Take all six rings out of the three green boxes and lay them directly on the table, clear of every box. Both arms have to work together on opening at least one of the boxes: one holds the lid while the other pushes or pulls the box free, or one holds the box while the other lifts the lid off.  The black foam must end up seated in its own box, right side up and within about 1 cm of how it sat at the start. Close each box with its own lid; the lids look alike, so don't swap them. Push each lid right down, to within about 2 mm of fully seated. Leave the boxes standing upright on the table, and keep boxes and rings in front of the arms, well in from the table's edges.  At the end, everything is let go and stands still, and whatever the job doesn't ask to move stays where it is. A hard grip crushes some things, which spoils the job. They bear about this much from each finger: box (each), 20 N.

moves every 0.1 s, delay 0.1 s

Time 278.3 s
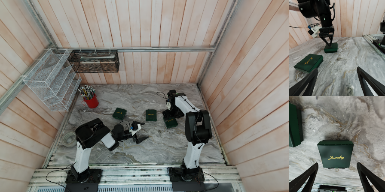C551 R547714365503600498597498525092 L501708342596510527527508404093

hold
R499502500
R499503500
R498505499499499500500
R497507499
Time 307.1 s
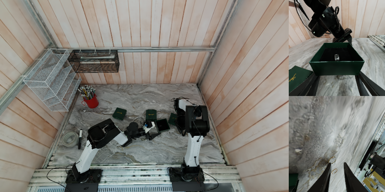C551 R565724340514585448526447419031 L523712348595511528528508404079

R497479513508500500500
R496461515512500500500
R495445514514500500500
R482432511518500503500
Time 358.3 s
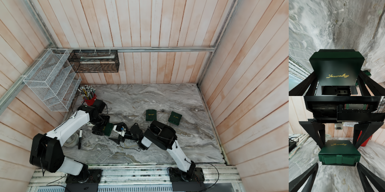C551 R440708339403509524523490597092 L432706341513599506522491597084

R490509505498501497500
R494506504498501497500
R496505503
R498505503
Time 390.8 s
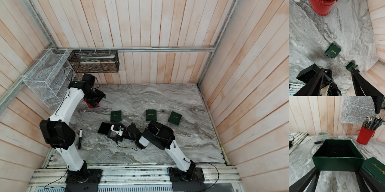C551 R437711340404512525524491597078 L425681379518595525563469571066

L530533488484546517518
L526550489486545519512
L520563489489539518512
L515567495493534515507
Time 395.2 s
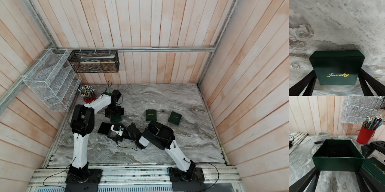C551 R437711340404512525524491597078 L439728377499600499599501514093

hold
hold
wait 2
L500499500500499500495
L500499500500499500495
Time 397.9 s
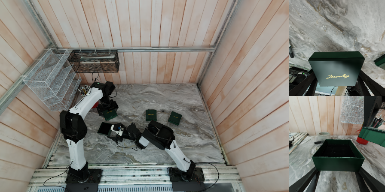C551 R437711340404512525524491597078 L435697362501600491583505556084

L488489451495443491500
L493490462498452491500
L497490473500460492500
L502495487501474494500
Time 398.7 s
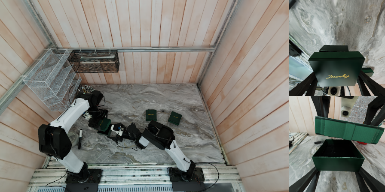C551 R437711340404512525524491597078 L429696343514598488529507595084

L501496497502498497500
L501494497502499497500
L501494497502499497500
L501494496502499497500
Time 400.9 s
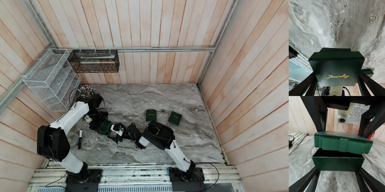C551 R437711340404512525524491597078 L429701342518598490527505596084

L501501499
L502501498
L505501493
L508500490
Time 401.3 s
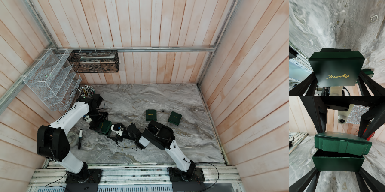C551 R437711340404513525524491597078 L429701342518598490526505596084

L508499489
L508498489
L506499493
L505500494501501501500
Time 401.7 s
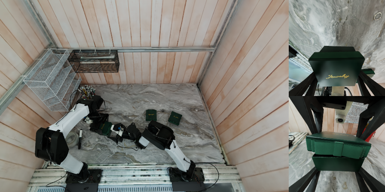C551 R437711340404513524523491597078 L431701340518598492526504597084

L504503495504500503500
L504505495509500506500
L504507496511499508500
L503507496512498509500
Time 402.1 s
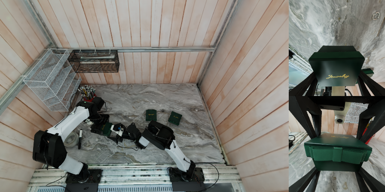C551 R437711340404513524523491597078 L432703339516599498525498597084

L502508498508499507500
L502507499504500505500
L501508500
L501511500
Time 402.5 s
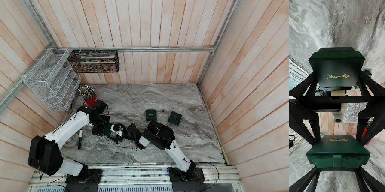C551 R437711340404513524523491597078 L432704340510599508523490597084

L501511500
L501509500
L501507498
L501507498
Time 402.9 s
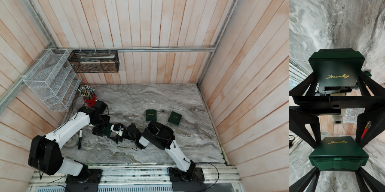C551 R437711340404513524523491597078 L432706340509599509523489597084

L501506498
L501506497498501501500
L501506497
L501504497
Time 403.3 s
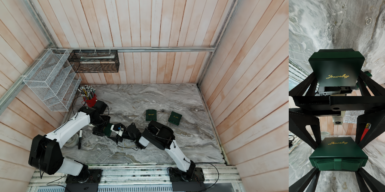C551 R437711340404513524523491597078 L432706340509599509523489597084

L500503497
L500502498
L500502498
L500501498
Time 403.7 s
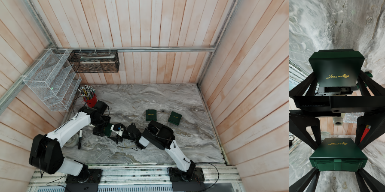C551 R437711340404513524523491597078 L432707340509599509523490597084

L500501498
L500501498
hold
R499498500
R499498500500500501515
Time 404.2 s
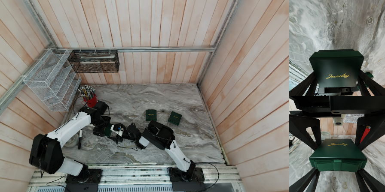C551 R437711340404513524523491597078 L432707340509599508524490597084

R499498501500500501515
R500500501500500500509
L500497504
L500497504
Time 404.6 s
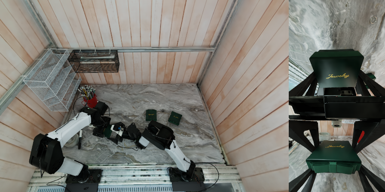C551 R437710340404512525524491597093 L432708339508599506524492597084

L500497504
R501501499 L501497504
R504501498 L501497504
R512500496 L501497503
R521500493 L500497504
R525500492 L500497504
R524498493 L501497503
R516497495 L501497503
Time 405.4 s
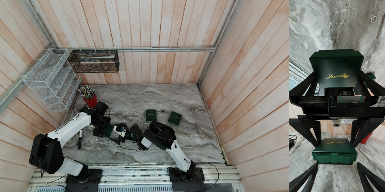C551 R442710339404512526525491596093 L432708339508599506524492597084

R510499495 L501498503
R506502495 L500498502
R505505495499498497500 L500499502
R505506495498498497500
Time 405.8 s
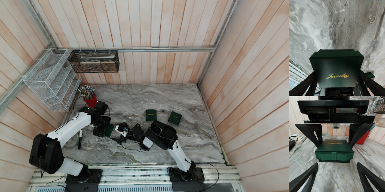C551 R444708339404510526525490596093 L432707339509599507524491597084

R504506496499499497500
R502506497499499497500
R501506498
R500505499
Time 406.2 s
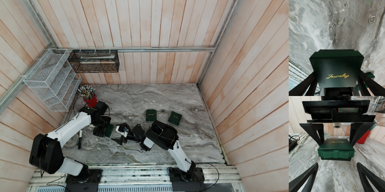C551 R445709338404511525524491597093 L432707339509599507524491597084

R500504500
R500502500
hold
hold
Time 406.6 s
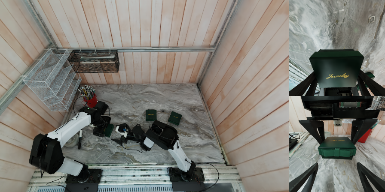C551 R445710337404513524523491597093 L433707339509599507524491597084

hold
hold
R504498500 L500500502500502501500
R507497499 L501499505499505501500
R525491495 L503500517499515502500
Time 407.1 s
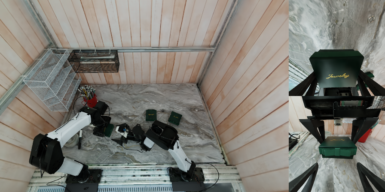C551 R446710337404513525524491597093 L433707340509599508524490596084

R540485491 L505502526497524503500
R556478487 L506504535496535505500
R561471486502499503500 L506504539495543506500
R550474487503498504500 L506504541495548507500
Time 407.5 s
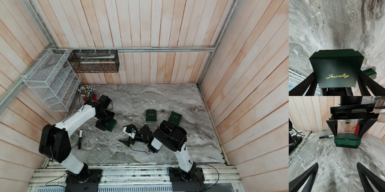C551 R461707335405516526525493596093 L436706352508599507546490588084

R537479488503497503500 L505505540495551507500
R517489491502496502500 L503512538495551508500
R507497492501497501500 L502520536496551509500
R501501495 L499531527496544509500
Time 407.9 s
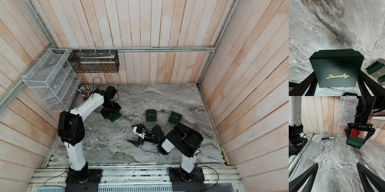C551 R473700332404512526525491596093 L441707370506600504582493557084

R500503497 L497538520496537508500
R499502498 L495538508496525506500
R499501499 L496535505497516504500
R499501499 L496528502499509502500
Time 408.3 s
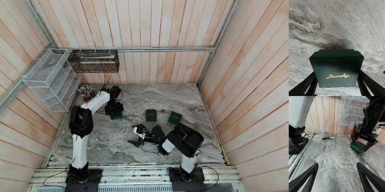C551 R474700332404513525524491597093 L441717378501600500596499528084

R499501499 L496525499499505502500
R499502499 L495522496498503502500
R499503500 L494518495498501502500
R499504500 L495515495
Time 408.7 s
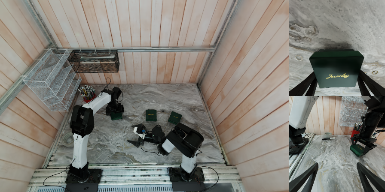C551 R474700331404512525524491597093 L442722379501600501597499522084

R500503500 L495513495497501502500
L495511495498501502510
L495511495497501502510
L495511495497500502507
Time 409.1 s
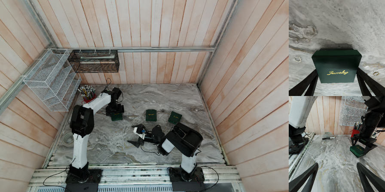C551 R474700331404512525524491597093 L441723379501600502598499522090

L495509495497500501500
L496508495
L497506497
L499503499
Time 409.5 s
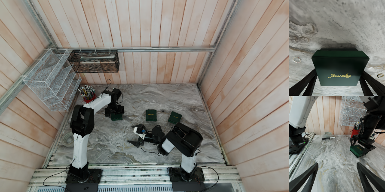C551 R474700331404512525524491597093 L440725378500600500598500522093

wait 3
L500498501
L500497501
L500490502
L501482502
L501469502
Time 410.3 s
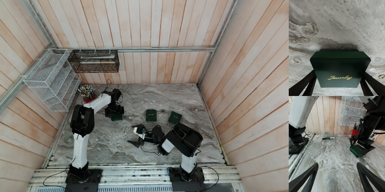C551 R474700331404512525524491597093 L440725378499600499598501522093

L501458501
L500454497
L498452493
L494460480
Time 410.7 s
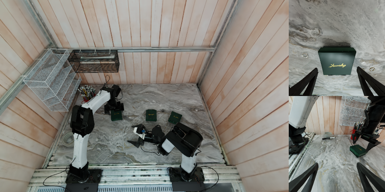C551 R474700331404512525524491597093 L441716379500600500598500522093

L491467469
L488473462
L489476463
L494480478504500499500
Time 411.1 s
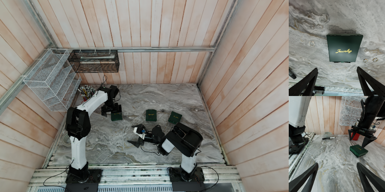C551 R474700331404512525524491597093 L437711370498600495598503522093

L498484491505500499500
L501487501506500498500
L502488502505500499500
L502486502505500499500
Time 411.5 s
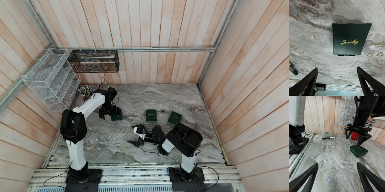C551 R474701331404512525524491597093 L436710365498600495598503522093

L502485503505500498500
L502485503505500498500
L502485502505500498500
L502486502504500499500
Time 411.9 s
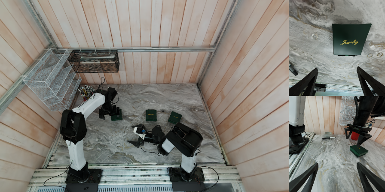C551 R474701331404512525524491597093 L436709365498600496598502522093

L502491501
L501497500
hold
hold
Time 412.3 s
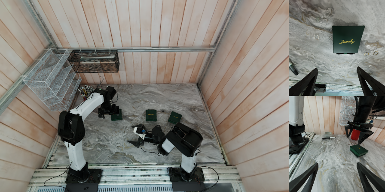C551 R474701331404512525524491597093 L436706366499600499598501522093

hold
hold
hold
hold
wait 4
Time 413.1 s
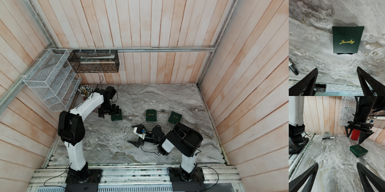C551 R474700331404512525524491597093 L436706366499600500598501522093

hold
hold
hold
hold
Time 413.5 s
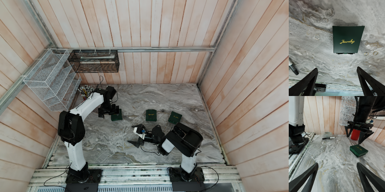C551 R474700331404512525524491597093 L436706366499600499598501522093

done
